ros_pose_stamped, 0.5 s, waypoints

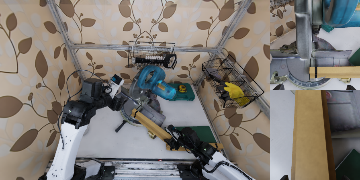R 181 -146 105, 50 53 -68, 72 -70 -1, 62. L 272 152 439, 63 -58 -52, -67 -74 1, 72. Camera -92 96 909, 65 -2 -76, -1 -100 2
right_pose: {position: {x: 0.1812, y: -0.1459, z: 0.1054}, orientation: {x: -0.846, y: -0.355, z: -0.365, w: 0.161}}
right_gripper: {position: 0.0617}
left_pose: {position: {x: 0.2722, y: 0.1521, z: 0.4394}, orientation: {x: 0.813, y: -0.314, z: 0.456, w: 0.180}}
left_gripper: {position: 0.0716}

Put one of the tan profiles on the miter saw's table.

right_pose: {position: {x: 0.1851, y: -0.1402, z: 0.1142}, orientation: {x: -0.828, y: -0.363, z: -0.392, w: 0.170}}
right_gripper: {position: 0.0615}
left_pose: {position: {x: 0.2726, y: 0.1530, z: 0.4391}, orientation: {x: 0.813, y: -0.312, z: 0.458, w: 0.180}}
